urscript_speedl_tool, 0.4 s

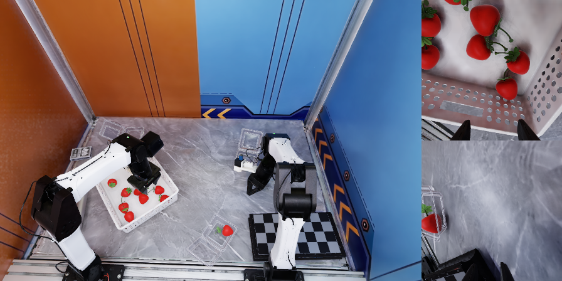R 150 841 436, -39 87 -29, 50 47 73, 22. L -237 786 425, 2 100 -3, 58 1 81, 45. Camera 920, -1 77 64, 100 1 0

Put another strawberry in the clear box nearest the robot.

speedl(in_tool([0.000, 0.000, 0.000, 0.00, 0.00, 0.00]), a=5) # right
rq_move(194) # right
speedl(in_tool([0.057, -0.013, 0.065, 0.02, 0.01, -0.12]), a=5) # left
rq_move(135) # left
